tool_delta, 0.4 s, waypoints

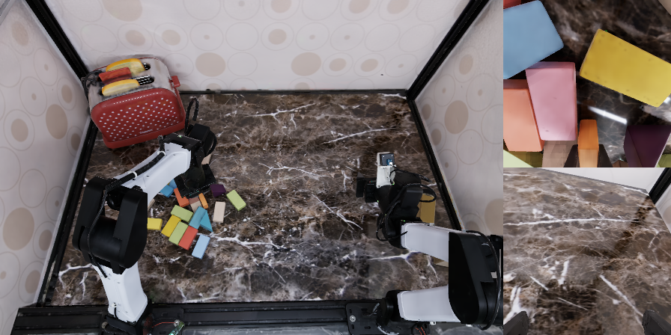R 377 773 398, 10 49 87, 98 -19 0, 93. L -144 803 352, 0 100 0, 89 -1 45, 13. Camera 836, 1 88 48, 100 -1 0

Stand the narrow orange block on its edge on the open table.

L500505430495507502490
